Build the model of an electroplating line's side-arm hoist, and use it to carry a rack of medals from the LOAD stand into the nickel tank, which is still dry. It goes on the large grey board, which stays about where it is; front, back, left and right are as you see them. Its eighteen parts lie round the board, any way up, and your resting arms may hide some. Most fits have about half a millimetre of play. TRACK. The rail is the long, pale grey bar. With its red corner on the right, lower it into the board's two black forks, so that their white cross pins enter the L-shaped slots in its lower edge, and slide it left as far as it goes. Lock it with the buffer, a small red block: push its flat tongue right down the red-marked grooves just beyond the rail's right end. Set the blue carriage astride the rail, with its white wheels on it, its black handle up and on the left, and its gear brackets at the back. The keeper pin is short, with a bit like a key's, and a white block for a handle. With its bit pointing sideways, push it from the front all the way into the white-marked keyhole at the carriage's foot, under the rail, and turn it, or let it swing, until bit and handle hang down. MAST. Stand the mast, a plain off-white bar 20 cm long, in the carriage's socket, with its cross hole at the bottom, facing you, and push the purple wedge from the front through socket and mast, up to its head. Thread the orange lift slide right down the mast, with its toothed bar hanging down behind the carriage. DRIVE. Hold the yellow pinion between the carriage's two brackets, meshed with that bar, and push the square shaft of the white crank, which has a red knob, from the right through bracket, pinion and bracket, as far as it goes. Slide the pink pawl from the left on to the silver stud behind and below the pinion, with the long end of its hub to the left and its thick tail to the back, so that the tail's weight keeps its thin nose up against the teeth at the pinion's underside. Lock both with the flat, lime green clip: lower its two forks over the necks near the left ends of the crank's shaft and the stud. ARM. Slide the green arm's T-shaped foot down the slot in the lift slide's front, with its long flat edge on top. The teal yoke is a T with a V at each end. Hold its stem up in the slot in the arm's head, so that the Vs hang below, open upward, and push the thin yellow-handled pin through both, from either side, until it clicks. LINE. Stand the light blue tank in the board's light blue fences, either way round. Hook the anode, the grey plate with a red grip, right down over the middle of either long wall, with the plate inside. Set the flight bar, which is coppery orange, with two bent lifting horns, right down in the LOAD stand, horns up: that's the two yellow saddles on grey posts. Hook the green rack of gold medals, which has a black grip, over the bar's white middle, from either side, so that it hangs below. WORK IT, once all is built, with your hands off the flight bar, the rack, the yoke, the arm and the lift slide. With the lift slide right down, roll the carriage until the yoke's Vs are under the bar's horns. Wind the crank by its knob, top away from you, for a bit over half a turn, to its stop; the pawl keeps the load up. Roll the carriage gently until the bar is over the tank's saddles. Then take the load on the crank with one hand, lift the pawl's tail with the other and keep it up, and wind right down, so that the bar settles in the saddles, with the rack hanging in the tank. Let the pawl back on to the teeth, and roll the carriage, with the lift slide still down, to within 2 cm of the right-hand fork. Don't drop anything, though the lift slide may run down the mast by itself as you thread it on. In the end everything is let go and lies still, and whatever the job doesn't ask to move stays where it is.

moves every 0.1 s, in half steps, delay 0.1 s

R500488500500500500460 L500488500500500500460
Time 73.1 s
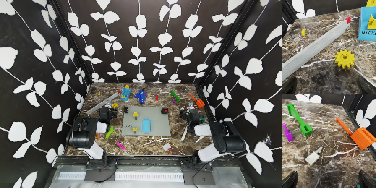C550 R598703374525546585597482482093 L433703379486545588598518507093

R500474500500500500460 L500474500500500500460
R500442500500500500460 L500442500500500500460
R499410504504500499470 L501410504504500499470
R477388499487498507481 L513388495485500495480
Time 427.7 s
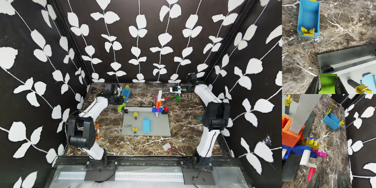C550 R551670396417552523491448585025 L465682384536579549593471478023

R489564515457504481500 L590404566543532470490
R490558510461504482500 L583406560541530473490
R493544497469502488500 L588404557541532473490
R496528482476502493500 L594402555543536470490
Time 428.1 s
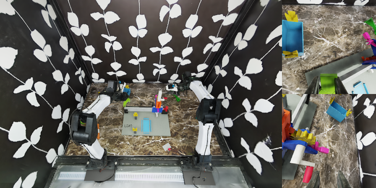C550 R550678402423561517489461591025 L474677392549569553587464466023

R498512482485500497500 L584406547540532475490
R496504489489500498500 L589406544543536472490
R496502489492498500500 L594404539545538470490
R494502491492498500500 L581408534542534475490
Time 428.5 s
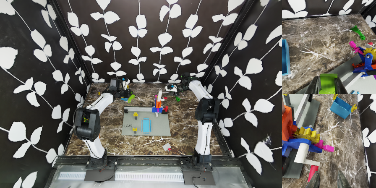C550 R550680401424564514489466594025 L484673398562558553578460452023

R494506493494498501500 L586408528544536474490
R495508495 L591404525545540472490
R497508497 L601402523549546469490
R497504497 L606404516551550469490
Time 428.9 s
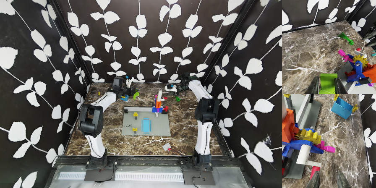C550 R550680400424564512489469594025 L494670402574545549567458438023

L603408504553552470490
L600410497555552470490
L596414488555554470490
L592422482555554470490
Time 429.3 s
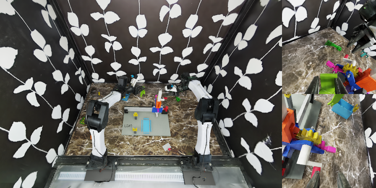C550 R550680400424564512489469594025 L507668404588529538548460421023

L586432473555554472490
L582442464556554474490
L573454458554550476490
L564460457552546476490
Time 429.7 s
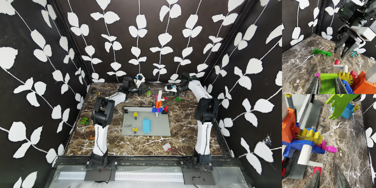C550 R550681400424564511488470595025 L518668402596515522526469408023

R500496502 L548456465545536480490
R500496500 L536458470539530483490
L529460473536524486490
L527464476534522487490
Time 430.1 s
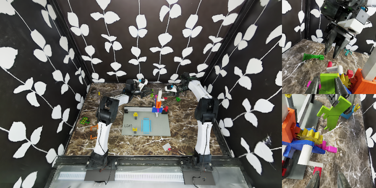C550 R550681400424564511489470595025 L523671399599507509511478403023

R500496502 L527472476530520489490
R500496502 L524474478527516490490
R500496502 L522474481525514491490
L519474484523512491490
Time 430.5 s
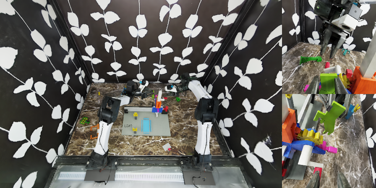C550 R550681399424564511489470595025 L525673397600504505505483402023

L519482484519512494490
L519486484517512494490
L517484484515510495490
L515478484515510495490
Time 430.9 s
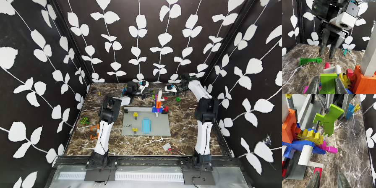C550 R549681399424564511489470595025 L526674396600503503504486401023

L513474485515510495490
L513474485515510495490
L514474487513508495490
L514476487513508495490
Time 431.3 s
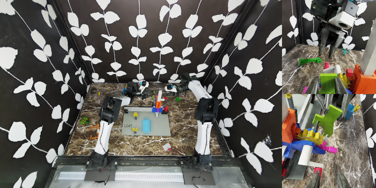C550 R549681399424564511489470595025 L526674396600502502503487401023

L512478489511506496490
L509482492510506498490
L504484499508502498490
L501488504
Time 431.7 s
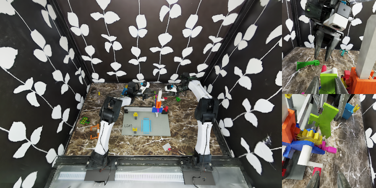C550 R549680400424564511489470595025 L528672394600500499499491400023

L499492504
L498496502
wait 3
L500504502
L502510500500500500490
L502514500
L506518501502502502490
L510522500
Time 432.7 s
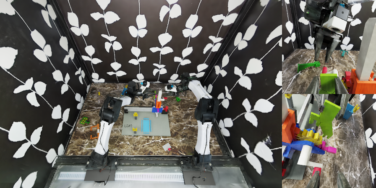C550 R549680400424564511488470595025 L528671394600500499499494400023

L510522500
L509520496
L507516496
L504516499
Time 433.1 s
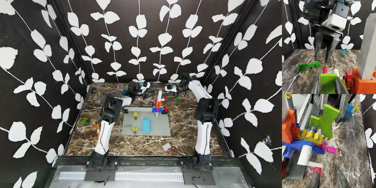C550 R549680400424564511488470595025 L529672394600500498498496400023

L504516499
L504516499
L504514499
L502510500
L502504500
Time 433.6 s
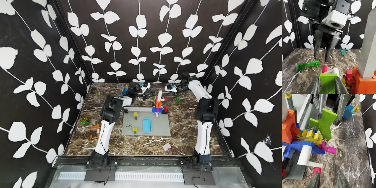C550 R549680400424564511488470595025 L529674394600501498498495400023

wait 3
L500502500
L500504500
L500508500
L500510500
L500510500
L500510498
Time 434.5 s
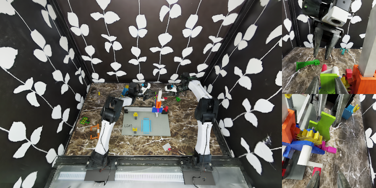C550 R549680400424564511488470595025 L529675394600501498498494400023

L500506498
hold
hold
hold
L500508498
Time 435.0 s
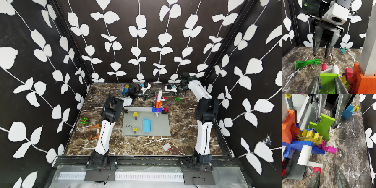C550 R549680400424564511488470595025 L529676394600501498498493400023

L500516498
L498520498
L499526496
L499530496497500503490
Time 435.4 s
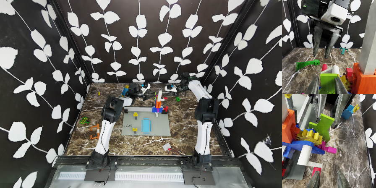C550 R549680400424564511488470595025 L529676394600500497497496400023

L499534496495500503490
L499532496493498504490
L502532498493498504490
L502532498493498504490
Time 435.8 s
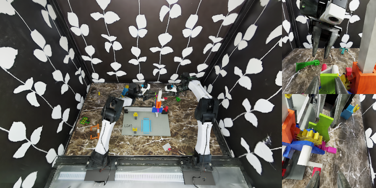C550 R549680400424564511488470595025 L529676394600500496496497400023

L502530498493498504490
L500530498493498504490
L502530498493498504490
L502528500493498504490
L500514500494498501490
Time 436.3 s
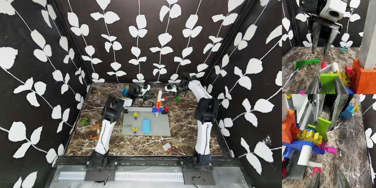C550 R549680400424564511488470595025 L529679394600501497497496400023

L500508500494500501490
L500508500
L500508500494500501490
L500508500494500501490
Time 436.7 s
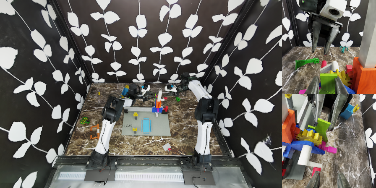C550 R549680400424564511488470595025 L529679394600500497497496400023

L500508500
L500508500
L500506500
L500506500
L500506498
L500506498
L498502500498500500490
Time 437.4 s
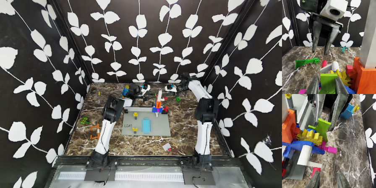C550 R549680400424564511488470595025 L529679394600500497497495400023

L498496500502500500490
L498496500502500500524
L498496500502500500524
L498496500502500500520
L497478503509500496500
L497478503510500498500
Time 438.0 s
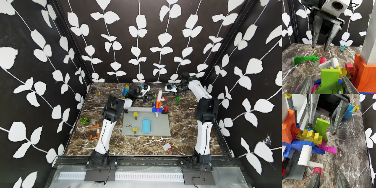C550 R549680400424564511488470595025 L529682394600502497497491400046

L496478501510500498500
L490480502510500498500
L482480502510500498500
L470480502508500498500
L464480502508500498500
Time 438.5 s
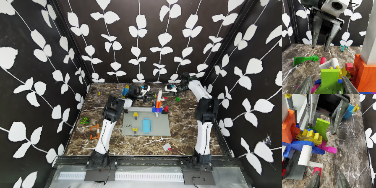C550 R549680400424564511488470595025 L529682394600502497497492400046

L464480502506500499500
L465472501507502496500
L473464498511504496500
L474460495511504496500
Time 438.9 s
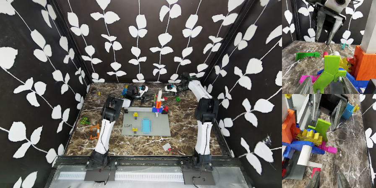C550 R549680400424564511488470595025 L525684394600503499499490401046

L474458495513504495500
L473456498513502495500
L473452498515502495500
L477450499517502494500
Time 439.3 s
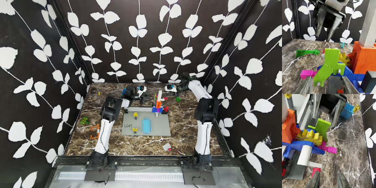C550 R549680400424564511488470595025 L522686394600503498499488401046

L483446498517502494500
L489444496519504494500
L491444496517504494500
L491446496517504494500
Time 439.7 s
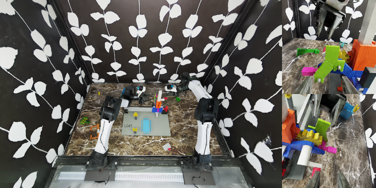C550 R549680400424564511488470595025 L520686394600503498499487401046

L491446498517502494500
L494452499517502494500
L496468499511500496500
L498490500
